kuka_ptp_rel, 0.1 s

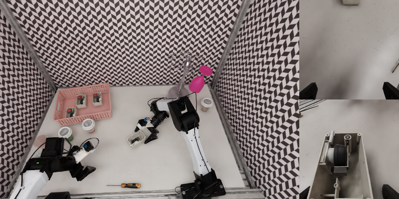R joints 18 139 94 -66 -59 -113, 313 -52 14, -44 75 -48, 87 49 -3, 91. L joints -6 47 30 -50 30 49, 171 205 100, 30 -53 -80, -87 -50 0, 87. Camera -147 -36 874, 64 -9 -76, -14 -99 0

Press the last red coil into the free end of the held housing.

R: PTP_REL {A1 -0.45, A2 -0.28, A3 0.82, A4 -1.86, A5 0.25, A6 -0.79}
R: GRIP(91.8)
L: GRIP(87.7)
